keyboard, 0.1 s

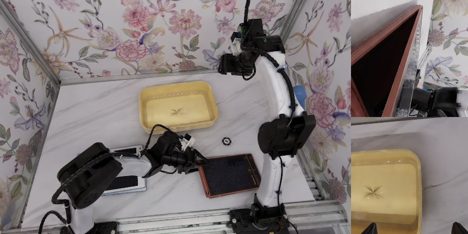R 188 583 595, -25 84 49, 97 22 11, 63. L 92 771 288, 93 37 -6, 37 -92 9, 43. Camera 847, -2 84 55, 100 2 0

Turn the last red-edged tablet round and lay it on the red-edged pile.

R> r1 w1 L> d1 f2 q1 j1 z41
